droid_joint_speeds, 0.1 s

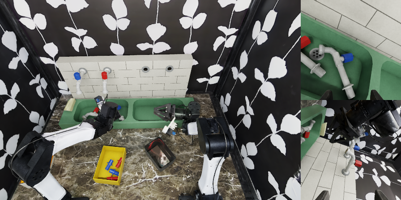R joints 5 111 51 74 -79 -98, 379 -111 222, 12 99 5, -36 0 93, 56. L joints -33 95 59 0 -32 -46, 428 133 170, 86 7 -51, 29 -88 37, 45. Camera -143 -71 889, 67 -1 -74, -1 -100 0

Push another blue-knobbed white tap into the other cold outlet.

[0.00, 0.00, 0.00, 0.00, 0.00, 0.00, 0.40, 0.16, 0.47, 0.34, -0.08, 0.31, -0.38, 0.54]
